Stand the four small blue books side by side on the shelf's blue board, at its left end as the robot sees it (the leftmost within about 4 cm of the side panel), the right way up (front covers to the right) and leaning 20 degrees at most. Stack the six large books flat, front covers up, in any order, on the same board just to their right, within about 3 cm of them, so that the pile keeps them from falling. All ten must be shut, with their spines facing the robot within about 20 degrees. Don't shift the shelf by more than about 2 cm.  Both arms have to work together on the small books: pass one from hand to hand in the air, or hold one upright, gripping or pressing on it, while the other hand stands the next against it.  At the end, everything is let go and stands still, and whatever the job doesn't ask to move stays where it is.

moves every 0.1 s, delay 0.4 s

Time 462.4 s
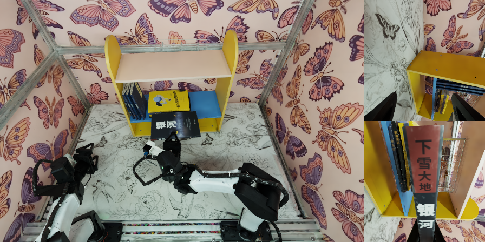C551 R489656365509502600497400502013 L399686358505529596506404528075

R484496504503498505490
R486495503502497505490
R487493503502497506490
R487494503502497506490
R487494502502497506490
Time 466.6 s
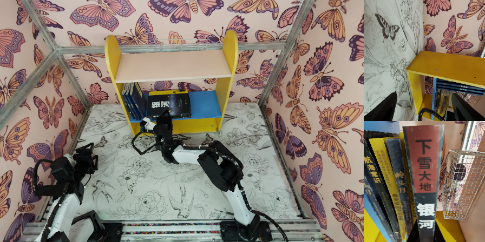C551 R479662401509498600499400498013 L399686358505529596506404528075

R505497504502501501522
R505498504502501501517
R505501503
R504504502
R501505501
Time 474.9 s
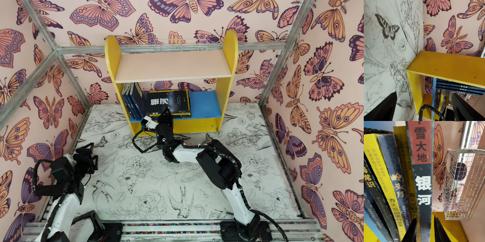C551 R480662404510495599502400495035 L399686358505529596506404528075

R501503498499501498500
R504502499499503499500
R505503489499503499500
R505503479499503499500
R508503468498503498525
R509498458499504498525
R509483452501503500513
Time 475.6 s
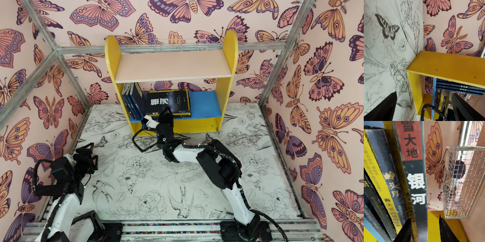C551 R481662404512495599503400494036 L399686358505529596506404528075

R510471451503503502500
R511470453502503503500
R510477465502503502500
R507483471501501501500
R505489474500499499500
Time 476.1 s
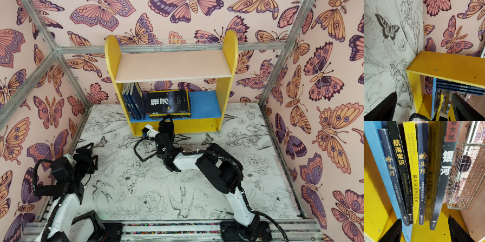C551 R482666391514498599498400498060 L399686358505529596506404528075

R503490474500498498500
R501488476500497499500
R501488479
R502490482500498499500
R503491484500498499500
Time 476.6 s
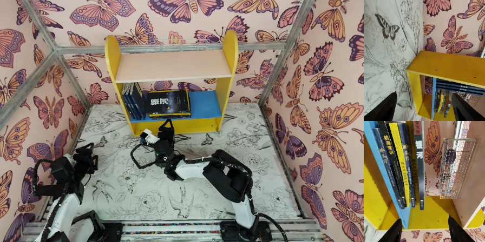C551 R483661380515496599501400496060 L399686358505529596506404528075

R502492484
R502492484500497499500
R502492484
R503493487
R503493490
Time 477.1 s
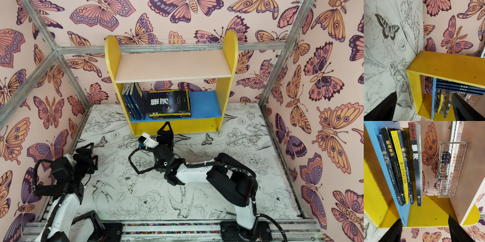C551 R482659375513496599502400496060 L399686358505529596506404528075

R504494492
R504495492
R503495494
R501497497
R501501499
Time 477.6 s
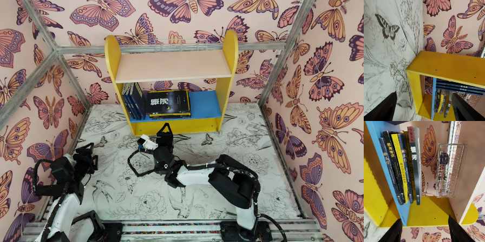C551 R482658373511496599502400496060 L399686358505529596506404528075

R500504500
R500503500
hold
hold
hold
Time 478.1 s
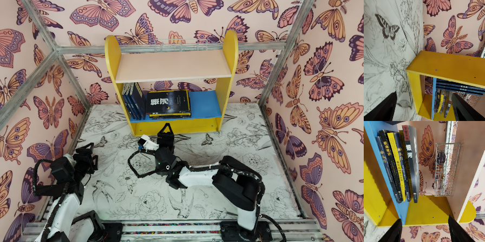C551 R483656371510495599502400495060 L399686358505529596506404528075

hold
hold
hold
hold
hold
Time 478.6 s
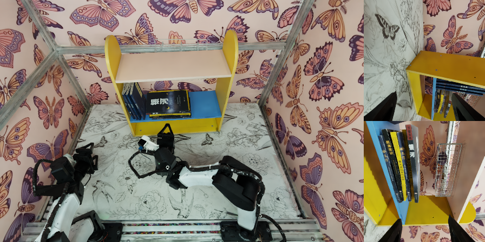C551 R483657371510496599501400496060 L399686358505529596506404528075

hold
hold
hold
hold
hold
